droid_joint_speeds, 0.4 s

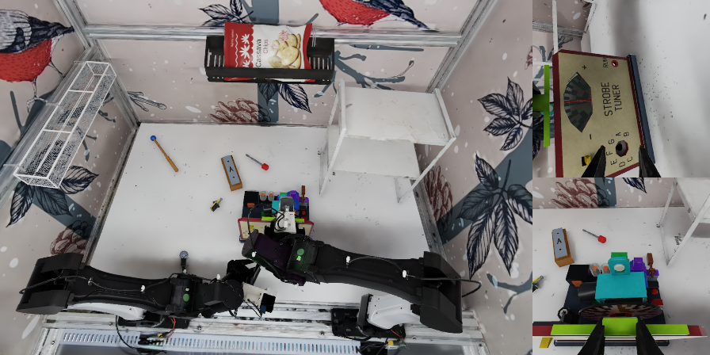R joints 72 81 58 -38 57 57, 230 -54 193, 86 0 -50, -1 -100 -1, 26. L joints -87 63 24 3 -37 52, 118 15 124, 64 -59 -48, -50 15 -85, 26. Camera -108 -19 932, 54 2 -84, 4 -100 0

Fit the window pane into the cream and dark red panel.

[0.00, 0.00, -0.02, 0.01, 0.00, -0.02, 1.00, 0.00, 0.00, 0.00, 0.00, 0.00, 0.00, 0.73]
